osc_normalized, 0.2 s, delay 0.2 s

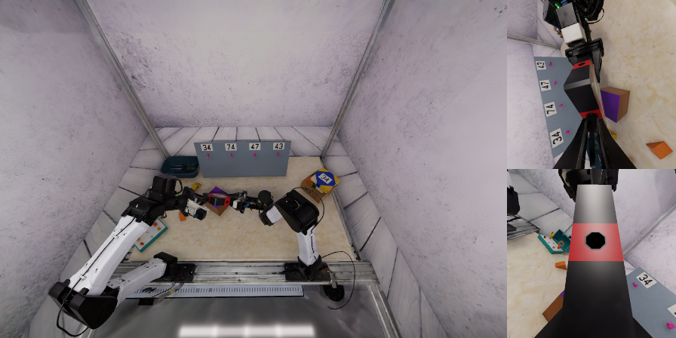R 284 60 185, 13 99 10, 75 -16 64, 30. L 233 150 264, 46 -62 -64, -57 34 -75, 11. Camera -142 -67 893, 66 0 -75, 0 -100 0

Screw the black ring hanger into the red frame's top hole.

[0.002, -0.002, 0.000, -0.001, -0.003, -0.002, 1.00, 0.001, 0.000, -0.002, 0.000, -0.005, -0.002, 1.00]
